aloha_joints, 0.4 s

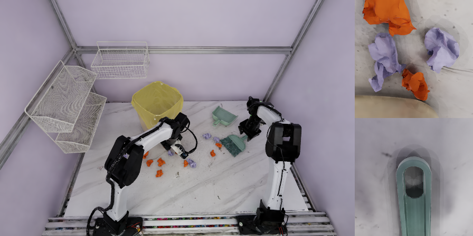R joints -6 129 105 -65 -1 54, 438 -345 34, 1 0 -100, -87 -50 -1, 51. L joints -36 115 90 -54 -16 105, 371 92 75, 30 11 -95, -63 76 -12, 46. Camera -128 71 893, 63 -2 -77, -2 -100 1
[-0.623, 2.010, 1.569, -0.946, -0.278, 1.826, 0.50, -0.109, 2.252, 1.828, -1.138, -0.020, 0.942, 0.54]

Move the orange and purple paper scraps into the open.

[-0.594, 2.110, 1.510, -0.779, -0.301, 1.880, 0.46, -0.109, 2.252, 1.828, -1.138, -0.020, 0.942, 0.55]
